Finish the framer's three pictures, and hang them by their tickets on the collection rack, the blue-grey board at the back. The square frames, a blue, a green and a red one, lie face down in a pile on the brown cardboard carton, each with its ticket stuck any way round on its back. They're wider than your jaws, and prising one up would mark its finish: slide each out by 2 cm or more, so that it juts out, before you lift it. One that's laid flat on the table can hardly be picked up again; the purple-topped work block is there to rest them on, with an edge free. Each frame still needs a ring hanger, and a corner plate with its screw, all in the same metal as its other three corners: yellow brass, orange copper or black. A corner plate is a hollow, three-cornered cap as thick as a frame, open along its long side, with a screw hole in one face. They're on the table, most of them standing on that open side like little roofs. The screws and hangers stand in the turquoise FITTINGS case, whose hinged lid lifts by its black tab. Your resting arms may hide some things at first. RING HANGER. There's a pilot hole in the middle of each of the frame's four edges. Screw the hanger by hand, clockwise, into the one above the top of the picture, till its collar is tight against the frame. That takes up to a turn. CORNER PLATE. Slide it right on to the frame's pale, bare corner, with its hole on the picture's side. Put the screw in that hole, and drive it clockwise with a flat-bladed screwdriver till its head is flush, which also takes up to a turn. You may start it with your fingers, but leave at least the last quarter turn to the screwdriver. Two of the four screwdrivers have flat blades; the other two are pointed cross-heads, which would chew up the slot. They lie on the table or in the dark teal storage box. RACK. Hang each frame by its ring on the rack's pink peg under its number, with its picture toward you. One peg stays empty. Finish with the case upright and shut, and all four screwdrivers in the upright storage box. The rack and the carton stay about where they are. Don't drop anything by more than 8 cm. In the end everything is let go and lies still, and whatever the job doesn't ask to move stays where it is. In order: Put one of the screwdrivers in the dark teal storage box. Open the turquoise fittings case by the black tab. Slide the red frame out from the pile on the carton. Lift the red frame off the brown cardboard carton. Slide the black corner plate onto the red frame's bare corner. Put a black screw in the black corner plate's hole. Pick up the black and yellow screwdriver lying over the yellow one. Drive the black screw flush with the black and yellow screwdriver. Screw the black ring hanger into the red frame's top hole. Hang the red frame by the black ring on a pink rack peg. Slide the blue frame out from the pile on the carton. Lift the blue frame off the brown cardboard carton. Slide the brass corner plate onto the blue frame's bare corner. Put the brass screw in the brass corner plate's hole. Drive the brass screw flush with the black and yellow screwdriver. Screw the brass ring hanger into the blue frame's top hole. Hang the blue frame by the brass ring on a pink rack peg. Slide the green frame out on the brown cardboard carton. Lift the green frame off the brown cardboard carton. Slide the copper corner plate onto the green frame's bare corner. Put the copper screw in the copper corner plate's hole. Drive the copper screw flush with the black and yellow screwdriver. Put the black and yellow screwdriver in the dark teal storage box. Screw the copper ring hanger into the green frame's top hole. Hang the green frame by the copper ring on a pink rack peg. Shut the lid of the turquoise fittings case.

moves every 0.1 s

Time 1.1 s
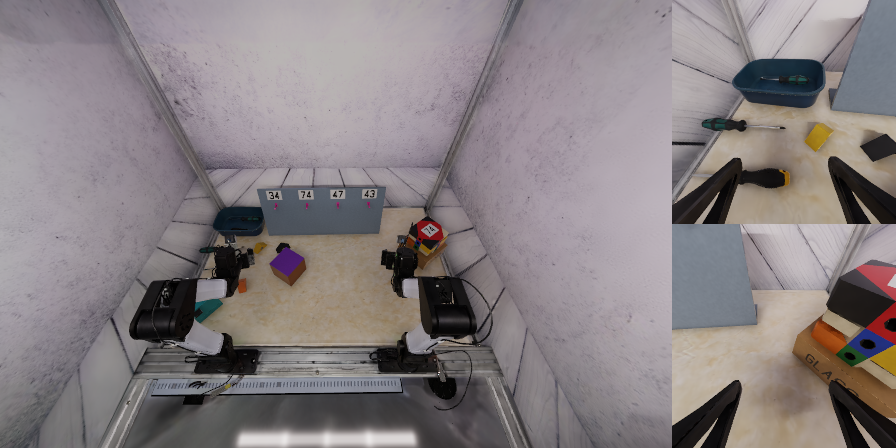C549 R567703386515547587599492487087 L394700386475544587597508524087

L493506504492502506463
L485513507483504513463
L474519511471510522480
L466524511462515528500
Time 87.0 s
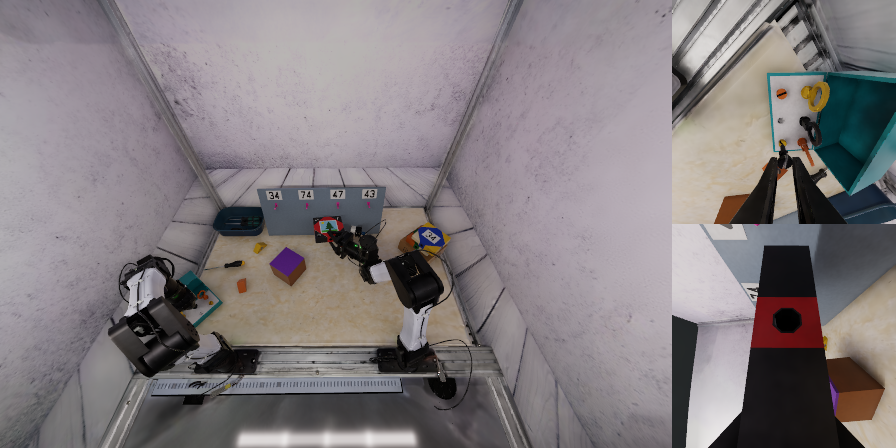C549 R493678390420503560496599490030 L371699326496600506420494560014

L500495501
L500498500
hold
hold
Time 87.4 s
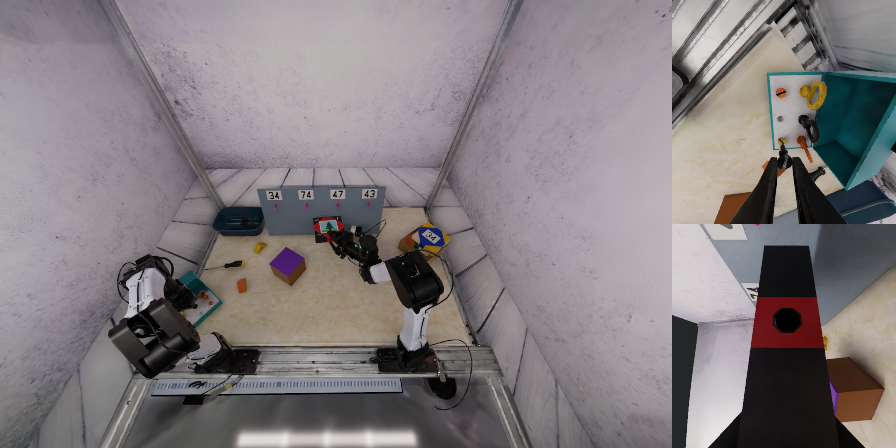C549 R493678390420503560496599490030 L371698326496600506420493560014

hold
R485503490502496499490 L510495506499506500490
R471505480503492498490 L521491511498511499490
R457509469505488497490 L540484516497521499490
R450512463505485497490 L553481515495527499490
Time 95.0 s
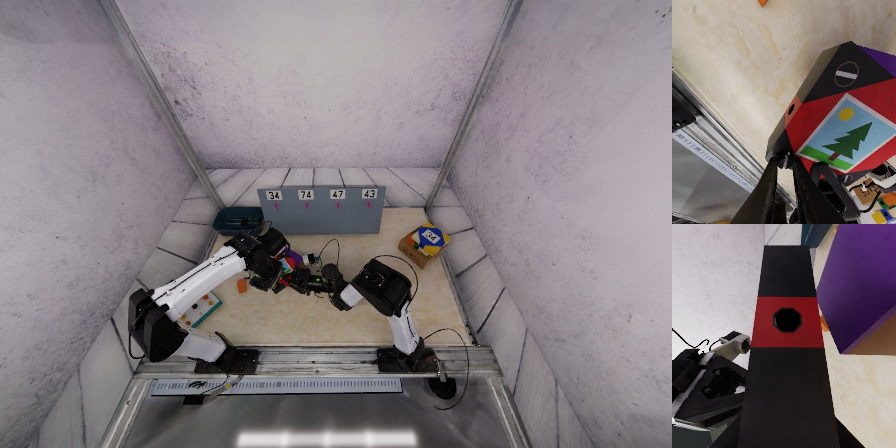C549 R452689346401505515505600505030 L446685338506600506538492592014

L500502500
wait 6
R500498500
R500498500
R500497500
R500497500
R500498500
R500498500
R500498500
R500498500 L500500499501519501490
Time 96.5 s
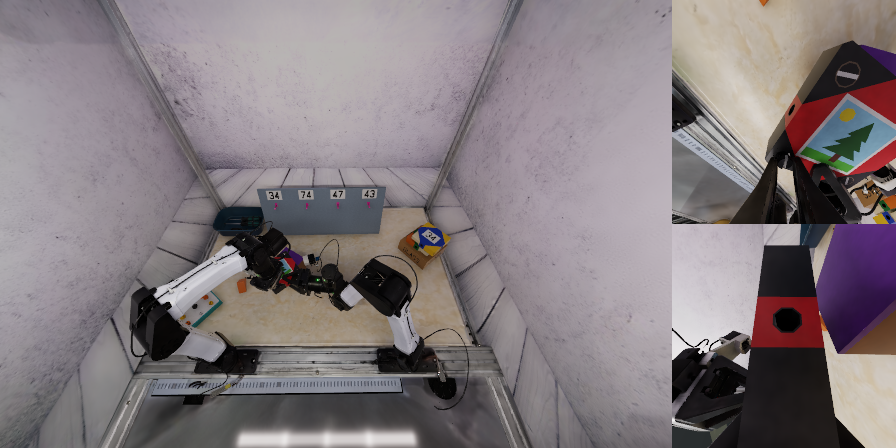C549 R452689346401505515506600505030 L446686338506600505539493592014

R500498500 L500500499503538502490
R500498500 L500500499504554502490
R500498500 L500501499504563503490
R500498500 L500501498504567503490
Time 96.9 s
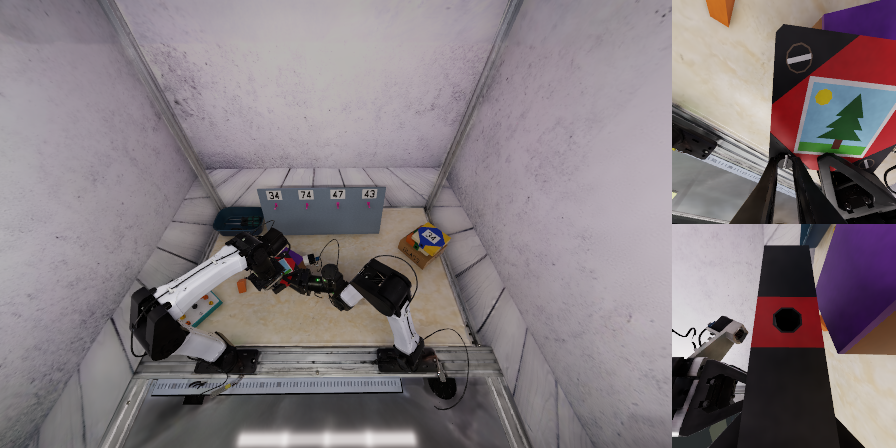C549 R452689346401505515506600505030 L446686338506600504576493565014

L501501498505569502490
L501501498505570502490
L500501499505571502490
L500502499505572502490
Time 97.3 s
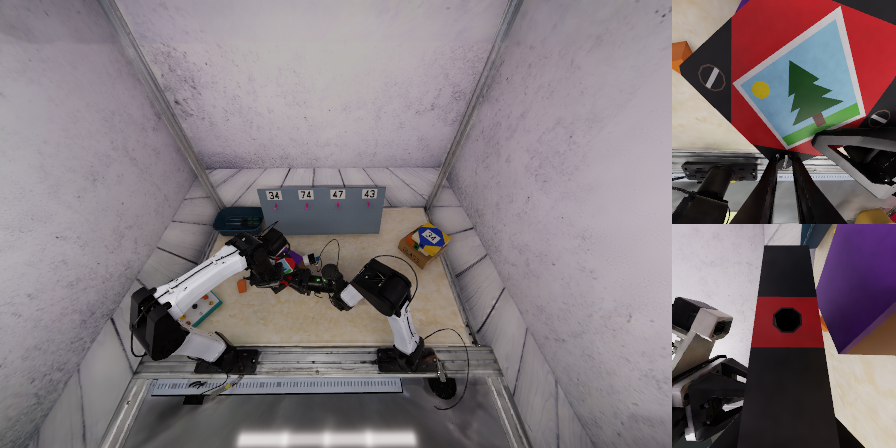C549 R452689346401504515505600505030 L446686338506600503600494505014

L500502499505572502490
L500502499505572502490
L500502499505572502490
L500502499504553501490
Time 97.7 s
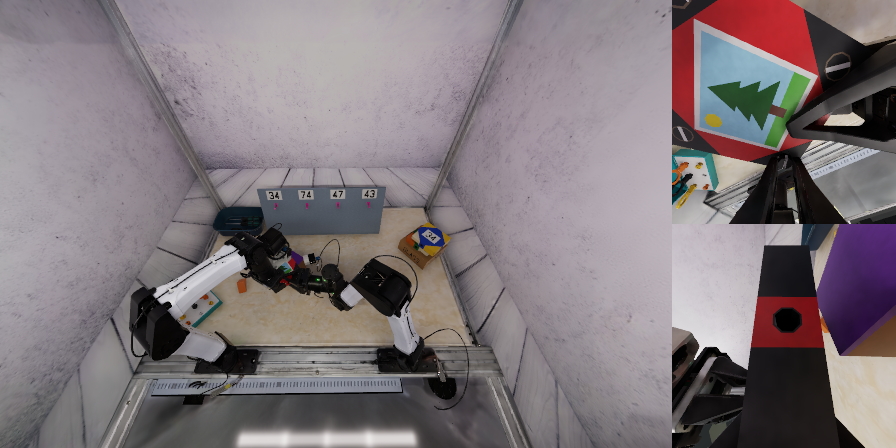C549 R452689347401504516505600505030 L445686339507600503583496445014

L500502498503534501490
L500502498502520501490
L500502498502513501490
L500502498501509501490
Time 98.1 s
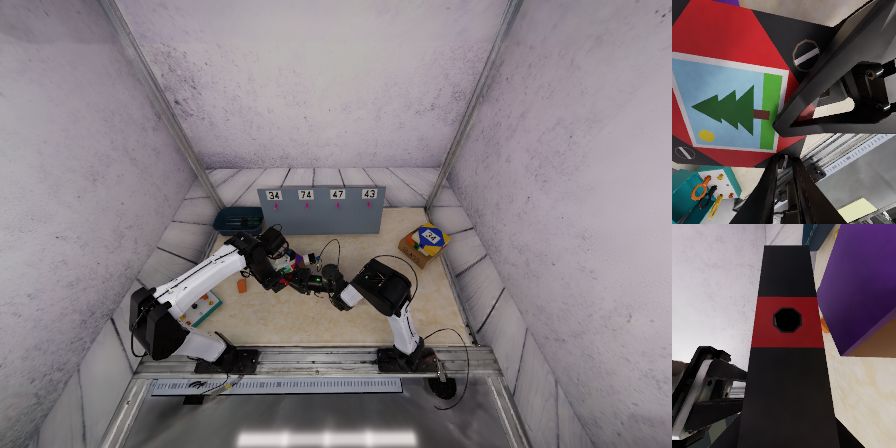C549 R452689347401504516505600505030 L445686339507600503572497430014

L500502498501507500490
L500502498501504500490
L500502498
hold
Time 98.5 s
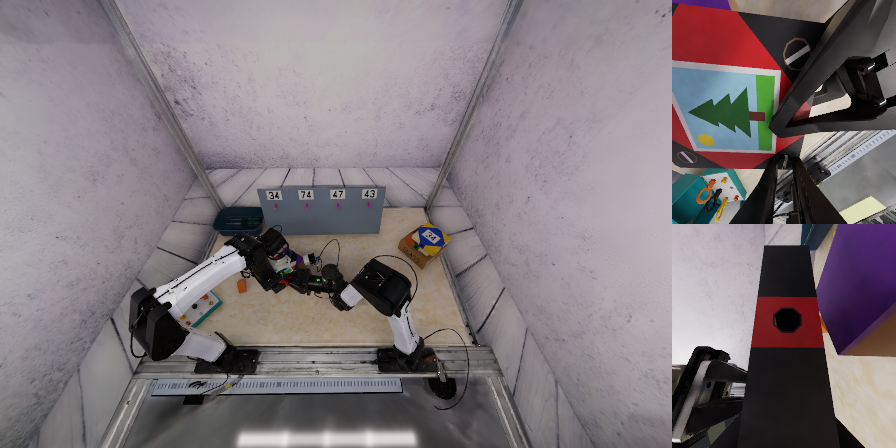C549 R452689346401505515506600506030 L445686339507600503568497427014

hold
hold
hold
hold
L500499500500500500514
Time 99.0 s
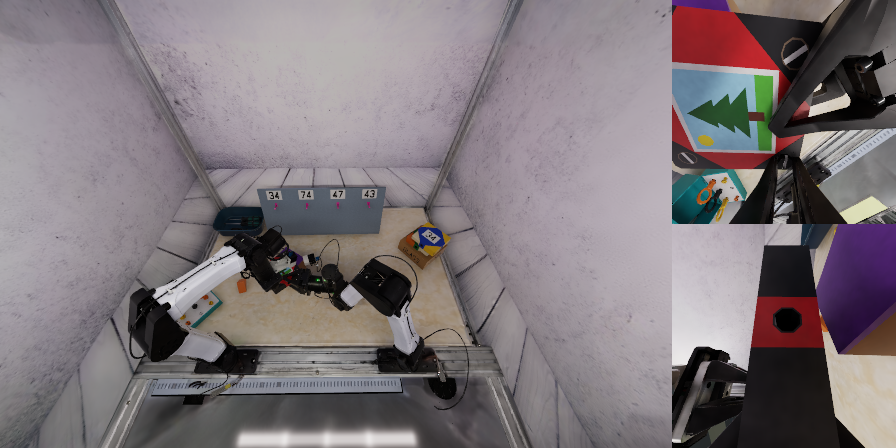C549 R452689346401505515506600506030 L445686339507600503568497427014

L500499500500499500513
L500499500500499500511
hold
hold
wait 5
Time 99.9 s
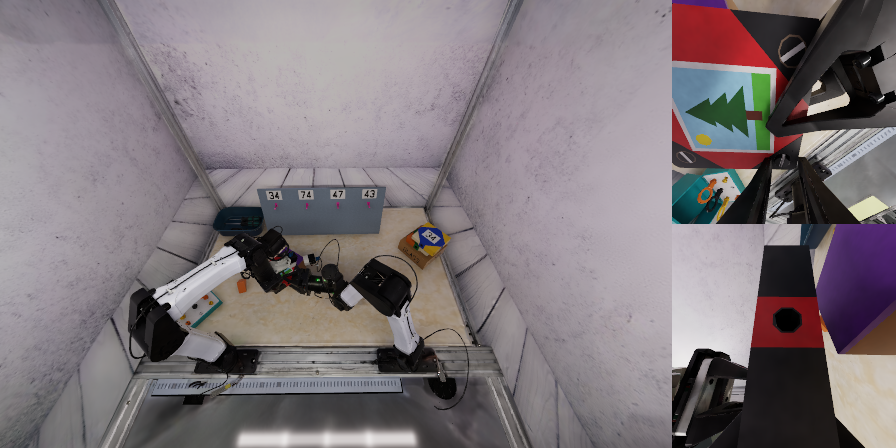C549 R452689346401505515505600505030 L445686338507600503567498426025

hold
L499489499
L498479498499500500500
L497470497499499500500
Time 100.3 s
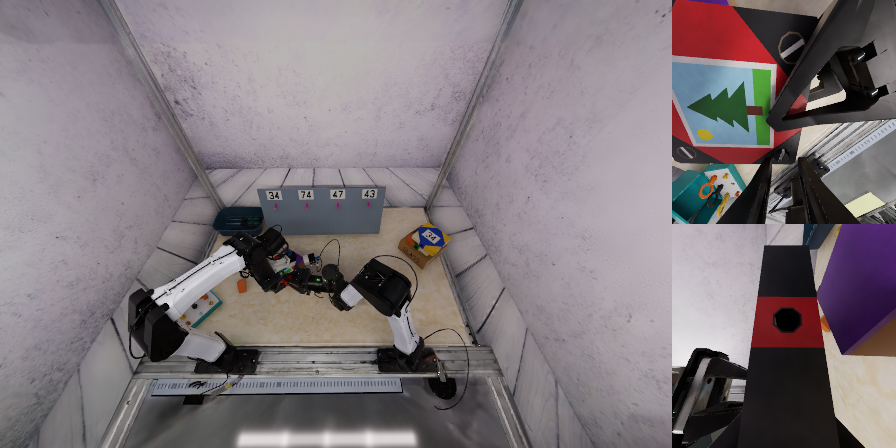C549 R452688346401503515504600506030 L445683338507600503568498427025

L497467497499498500500
R500503500 L495475503497490499525
R500503500 L494482509496482498525
R500503500 L489490518495470497513
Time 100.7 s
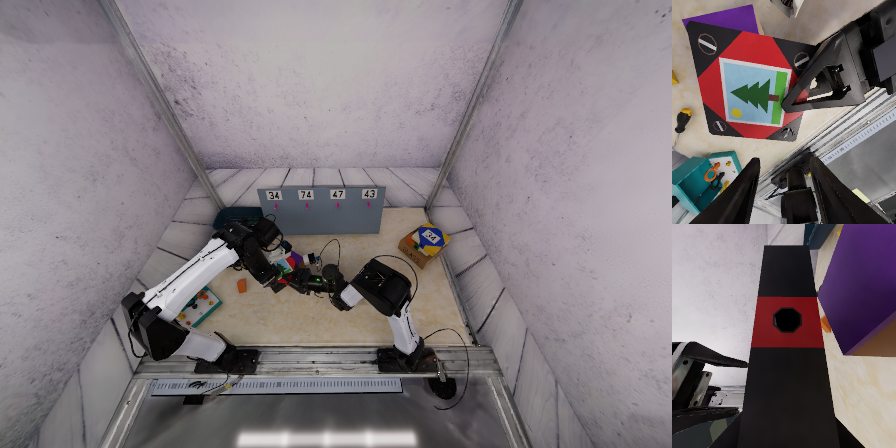C549 R452688346401503515504600506030 L443674340508600504576497435050

R500503500 L488494523494462496500
R500503500 L483496530495455495500
R500503500 L479495535496450494500
R500502500 L475497538498447495500
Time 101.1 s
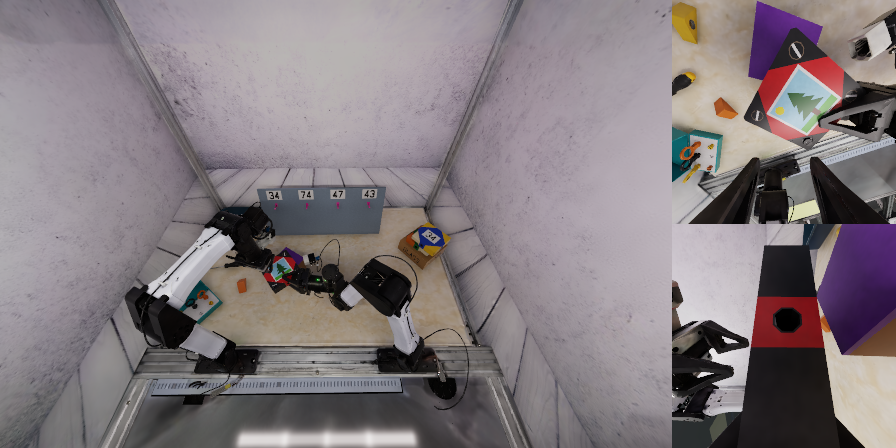C549 R452689346401504515504600505030 L436672349509599505597492475050

L473498540499446495500
L471503540499446496500
L469506543500446496500
L466513545500446496500
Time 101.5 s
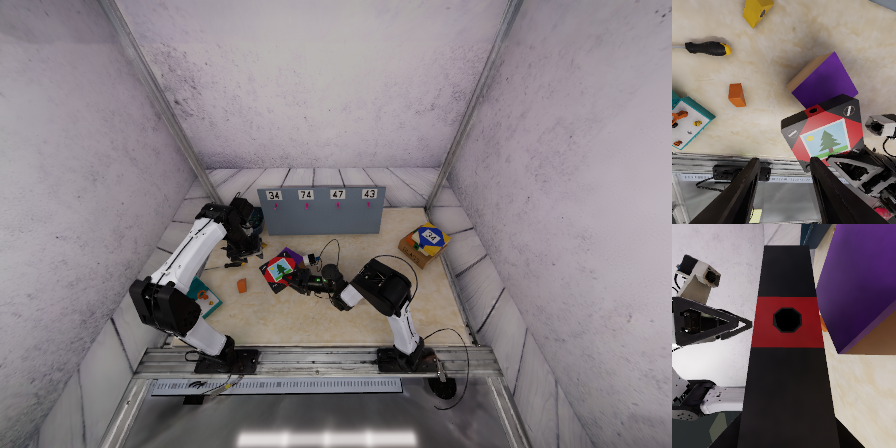C549 R452689346401505515505600505030 L425673359509599507595489530050

L464517546500445497500
L461524546500445497500
L459529546500445498500
L455536544499445499500
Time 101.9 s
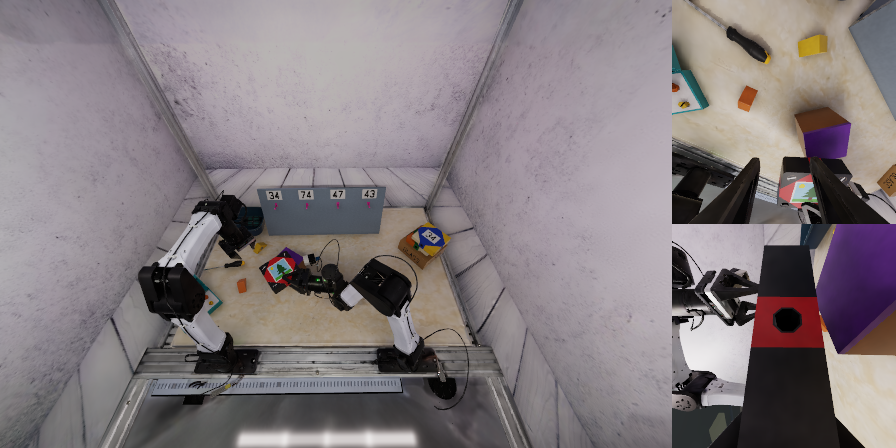C549 R452689346401505515505600505030 L413681369507599508564490576050

L452541542498445499500
L448547537498446500500
L446551533497447501500
L448549524496452502500
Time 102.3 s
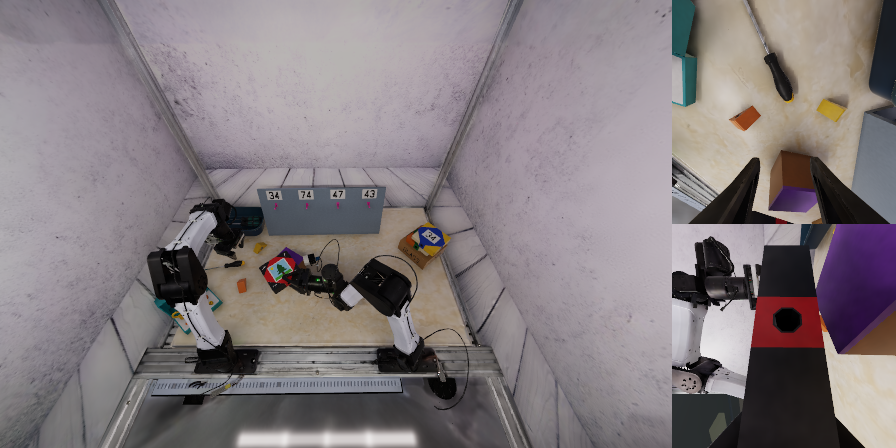C549 R452689346401505515505600505030 L397695378504600504516495599050

L452548517495458503500
L462538512496469503500
L470529508497477503500
L481517507499487502500
